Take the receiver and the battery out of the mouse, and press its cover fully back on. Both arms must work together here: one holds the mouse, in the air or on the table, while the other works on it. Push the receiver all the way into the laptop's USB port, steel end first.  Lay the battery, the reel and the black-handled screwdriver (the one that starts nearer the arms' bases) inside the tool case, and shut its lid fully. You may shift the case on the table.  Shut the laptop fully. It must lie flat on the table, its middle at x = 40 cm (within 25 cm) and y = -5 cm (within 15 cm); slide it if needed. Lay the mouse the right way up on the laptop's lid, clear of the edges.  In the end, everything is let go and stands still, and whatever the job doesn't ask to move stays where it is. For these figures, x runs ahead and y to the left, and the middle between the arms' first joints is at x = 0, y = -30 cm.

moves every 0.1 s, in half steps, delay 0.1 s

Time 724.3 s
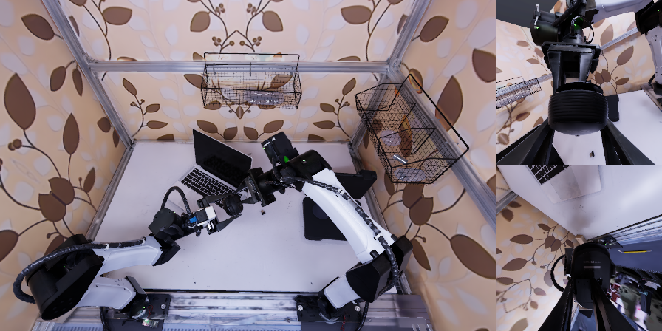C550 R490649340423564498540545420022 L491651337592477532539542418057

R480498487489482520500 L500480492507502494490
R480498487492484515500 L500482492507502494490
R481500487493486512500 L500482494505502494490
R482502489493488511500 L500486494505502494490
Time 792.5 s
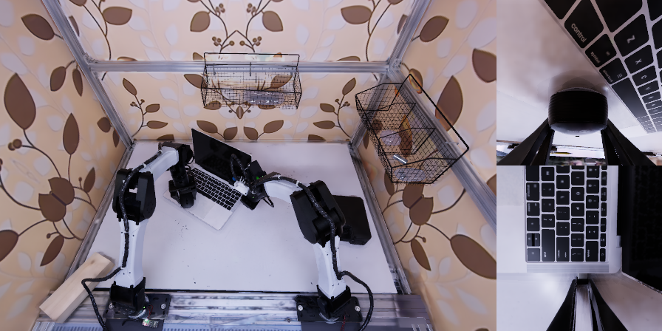C550 R494721380461589524553500585013 L434717380505597476596502529057

R492498500 L499522502
R494498500 L499522502
R496498501 L499522502
L499522502
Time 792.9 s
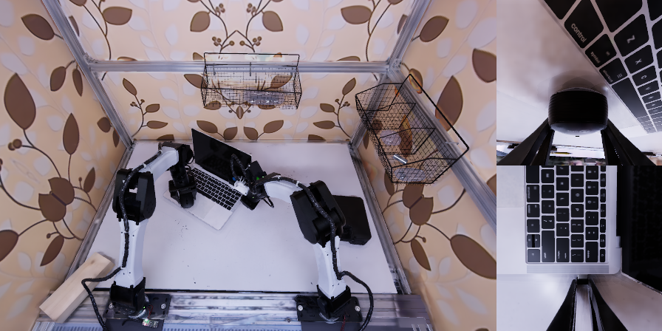C550 R494721380460588524553500585013 L434717380505597476596502529057

L499522502
L499522502
R495498504503500503490 L499522502
R492498507 L499522502
R488496510504500505490 L499522502
R487496512506500507490 L499522502
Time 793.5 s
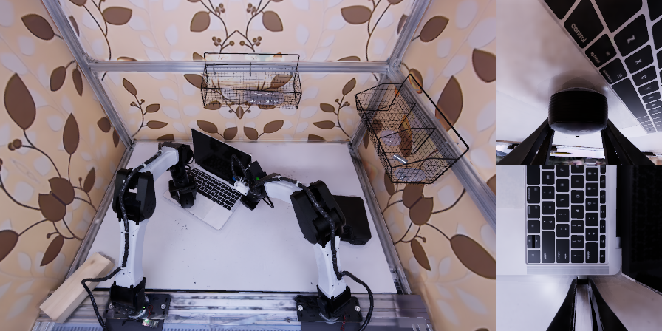C550 R494721380460588525553500585013 L434717380505597476596502529057

R486496515507500508490 L499522502
R482494518507500510490 L499522502
R479494521509502510490 L499522502
R477494521510502512490 L499522502
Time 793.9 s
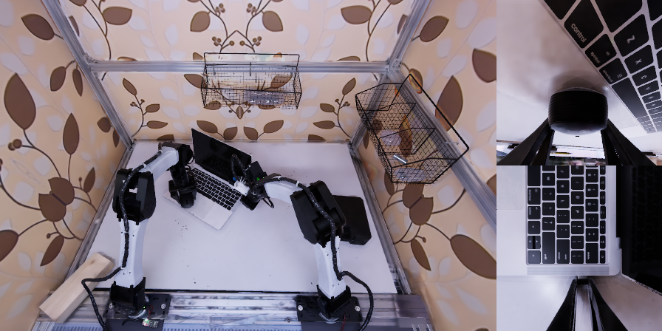C550 R493721380459588525553501585013 L434717380505597476596502529057

R471488528512500513490 L499522502
R466484533515498516490 L499522502
R459478537518498520490 L499522502
R454472543521498523490 L499522502
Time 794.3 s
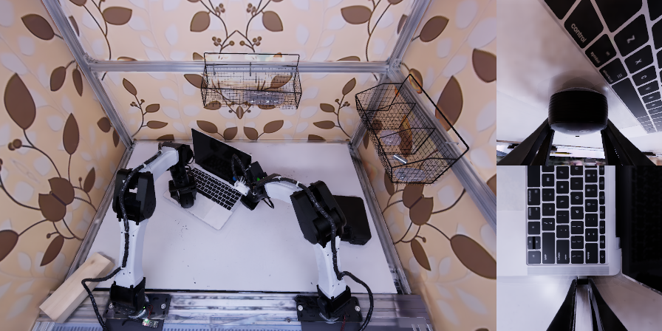C550 R493721380458587525553501585013 L434717380505597476596502529057

R458476540520498519490 L499522502
R463480536517498516490 L499522502
R467484531514498512490 L499522502
R473488527513498509490 L499522502
R476490524511500507490 L499522502
R479494521508500506490 L499522502
R484498517505500503490 L499522502
R487500512504500501490 L499522502
R489502512502500499490 L499522502
R489502512 L499522502
R489502512 L499522502
R489502512 L499522502
R489502512 L499522502
R489502512 L499522502
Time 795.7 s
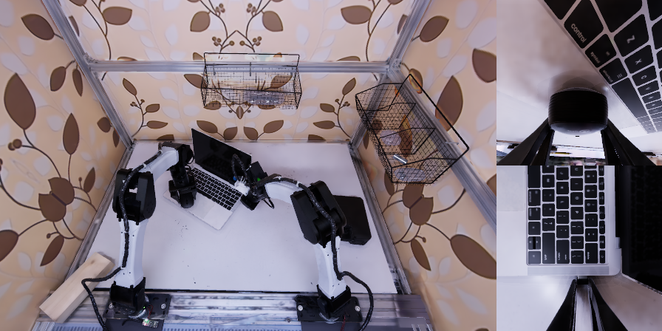C550 R493721380458587525554501584013 L434717380505597476596502529057

R489502512 L499522502
R489502512 L499522502
R489502512505500503490 L499522502
R489502512505500503490 L499522502
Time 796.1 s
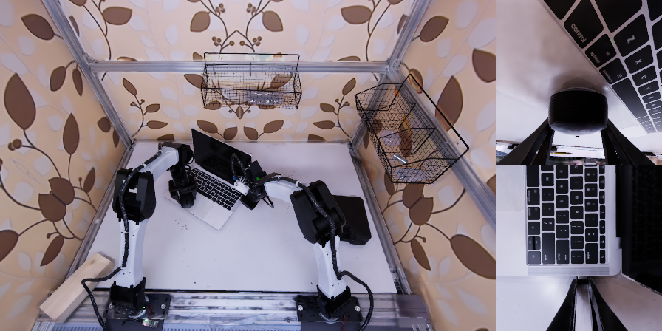C550 R493721380459588524554502584013 L434717380505597476596502529057

R489502512505500503490 L499522502
R489502512505500503490 L499522502
R489502512505500503490 L499522502
R489502512505500503490 L499522502
R484496515509500508490 L499522502
R477490521512498511490 L499522502
R471486528515498514490 L499522502
R465482531518498518490 L499522502
R459476537521496521490 L499522502
R454470541524496524490 L499522502
R449468540524494526490 L498522501
